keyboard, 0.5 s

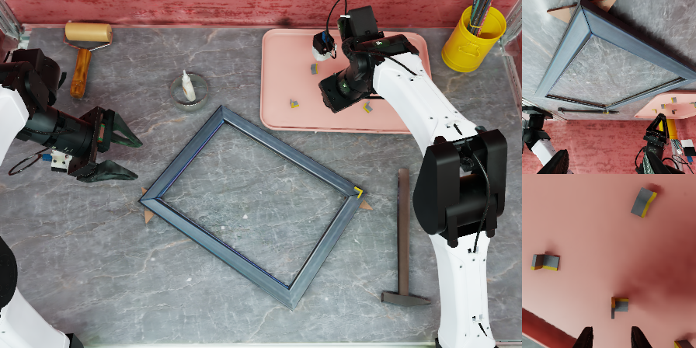R 161 784 514, -16 94 30, 86 -1 51, 24. L -208 685 325, 66 75 -1, 0 1 100, 54. Camera 836, 1 92 40, 100 -1 0

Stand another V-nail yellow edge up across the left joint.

R> f16 w3 k1 l1
